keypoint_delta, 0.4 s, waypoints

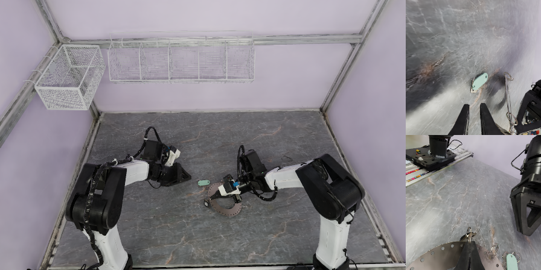R 38 800 372, -91 32 -27, -37 -28 88, 2. L -64 819 461, 71 68 19, 70 -71 -10, 12. Camera 871, 0 77 64, 100 0 0

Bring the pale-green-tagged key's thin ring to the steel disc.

R501500499499505508501496492 L509523515513486487510495490
